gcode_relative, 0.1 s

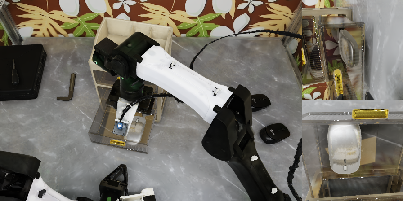R 281 60 151, 6 7 -100, 23 97 8, 73. L 139 84 56, 94 -23 -25, -24 7 -97, 21. Camera -125 4 779, 57 0 -82, 0 -100 0

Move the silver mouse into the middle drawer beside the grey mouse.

T1 G91 G1 X-0.5 Y-0.2 Z-7.8 A-1.0 B-0.3 C-0.3 S68.8
T2 G91 G1 X0.0 Y0.0 Z0.0 A0.0 B0.0 C0.0 S21.0
